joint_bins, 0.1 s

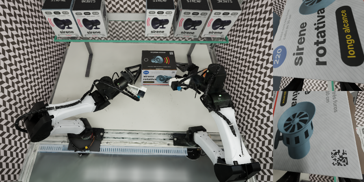R joints 10 47 53 -26 -35 -85, 256 -159 322, 66 70 -28, 39 1 92, 58. L joints -51 65 34 40 -5 103, 257 15 315, 69 -71 15, 25 3 -97, 59. Camera -172 3 919, 46 3 -89, 6 -100 0

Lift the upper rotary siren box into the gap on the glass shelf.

143 140 146 126 141 133 159 140 120 138 114 139 125 157
